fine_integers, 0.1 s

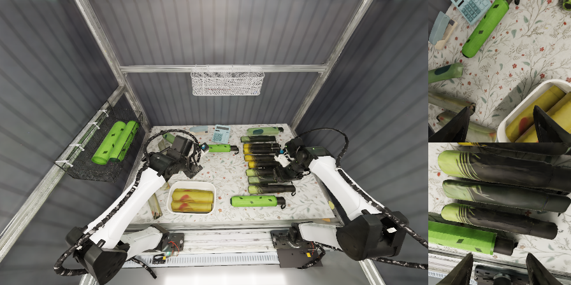R 237 -275 144, 8 10 -99, 13 -99 -9, 58. L 290 150 225, 51 -25 -83, -74 -62 -26, 67. Camera -53 57 795, 63 -1 -77, -2 -100 -1
23718,-27502,14365,-30354,-1999,-1369,5804,28999,15023,22497,-26641,13652,-9252,6679

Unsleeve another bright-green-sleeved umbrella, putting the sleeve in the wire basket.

24591,-27318,15218,-30749,205,-1962,5892,27789,12698,21755,-26702,14397,-9449,6778
